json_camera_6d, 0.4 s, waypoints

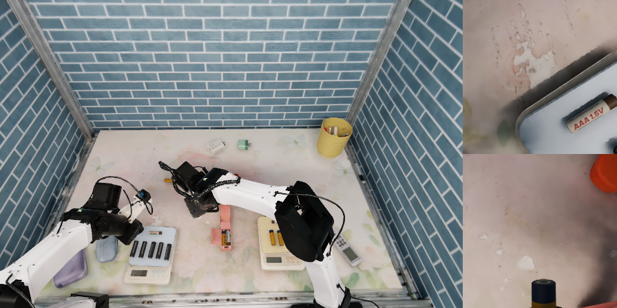R -94 166 880, -15 33 93, 86 -42 29, 13. L -293 228 841, 20 30 93, 82 47 -33, 29. Camera 866, 1 -66 -75
{"right": {"position": [-0.094, 0.166, 0.880], "rotation": [-0.485, -0.846, 0.221, 0.862, -0.418, 0.287], "gripper": 0.013}, "left": {"position": [-0.293, 0.228, 0.841], "rotation": [0.538, -0.828, 0.157, 0.820, 0.471, -0.326], "gripper": 0.029}}

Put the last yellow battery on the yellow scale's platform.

{"right": {"position": [0.051, 0.176, 0.824], "rotation": [-0.262, -0.947, 0.184, 0.954, -0.225, 0.197], "gripper": 0.000}, "left": {"position": [-0.273, 0.148, 0.920], "rotation": [0.860, -0.510, -0.013, 0.418, 0.718, -0.557], "gripper": 0.030}}
